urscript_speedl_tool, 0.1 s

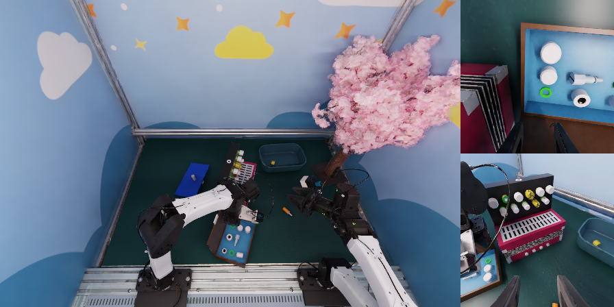R 248 682 383, -70 34 63, 68 2 73, 40. L 24 820 342, 3 100 8, -22 8 -97, 34. Camera 903, 1 76 65, 100 -1 0

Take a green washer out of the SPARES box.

speedl(in_tool([0.000, 0.000, 0.000, 0.00, 0.00, 0.00]), a=5) # right
rq_move(146) # right
speedl(in_tool([-0.002, 0.006, 0.028, 0.03, 0.04, 0.01]), a=5) # left
rq_move(164) # left
